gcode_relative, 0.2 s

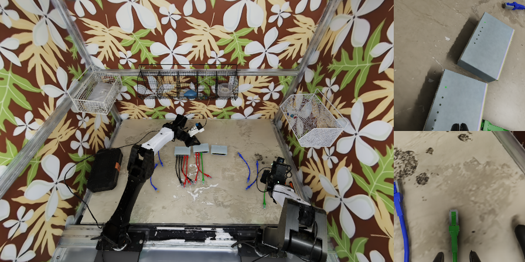R 308 -412 55, 59 -29 -75, -44 -90 1, 25. L 508 -22 66, 9 -72 -69, -90 -36 26, 0. Camera -97 -48 886, 65 4 -76, 4 -100 -2

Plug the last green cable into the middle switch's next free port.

T1 G91 G1 X0.3 Y0.1 Z0.1 A0.0 B0.1 C-0.3 S24.9
T2 G91 G1 X-0.2 Y-0.5 Z0.0
